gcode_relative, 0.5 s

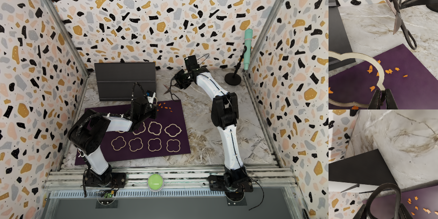R 542 -33 141, 40 58 -71, -46 -54 -70, 39. L 387 74 101, 75 -44 -49, -41 -90 17, 6. Camera -199 -11 928, 56 4 -82, 3 -100 -2

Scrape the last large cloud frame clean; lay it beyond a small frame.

T1 G91 G1 X0.0 Y0.0 Z0.0 A0.0 B0.0 C0.0 S0.0
T2 G91 G1 X-6.3 Y-23.4 Z-9.1 A9.2 B-3.1 C-8.9 S0.0
